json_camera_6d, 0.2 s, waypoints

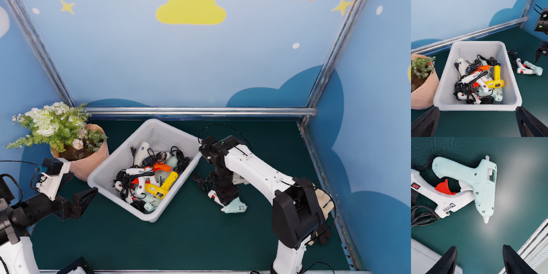R 61 207 833, 1 71 70, 38 65 -66, 56. L -334 127 641, 44 -31 84, 87 38 -32, 91. Camera 895, 1 -65 -76
{"right": {"position": [0.061, 0.207, 0.833], "rotation": [0.924, -0.279, 0.262, 0.382, 0.647, -0.659], "gripper": 0.056}, "left": {"position": [-0.334, 0.127, 0.641], "rotation": [0.216, -0.872, -0.439, 0.870, 0.376, -0.319], "gripper": 0.091}}

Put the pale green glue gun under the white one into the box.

{"right": {"position": [0.076, 0.199, 0.830], "rotation": [0.948, -0.245, 0.202, 0.317, 0.692, -0.649], "gripper": 0.056}, "left": {"position": [-0.335, 0.126, 0.640], "rotation": [0.216, -0.872, -0.439, 0.870, 0.376, -0.318], "gripper": 0.092}}
